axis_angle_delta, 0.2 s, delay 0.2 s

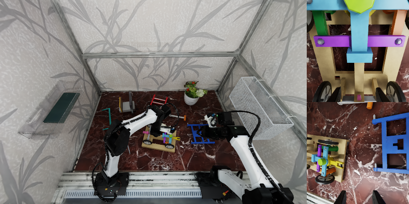R 224 -236 168, 37 41 -83, -2 -89 -45, 33. L 265 36 93, 1 0 -100, -98 18 -1, 43. Camera -119 46 888, 64 1 -77, 0 -100 -1

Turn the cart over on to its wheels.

right gripper: 3.3
left position: -0.1 0.1 -2.4; rotation: -0.44 0.78 -0.44 0.1; gripper: 4.4
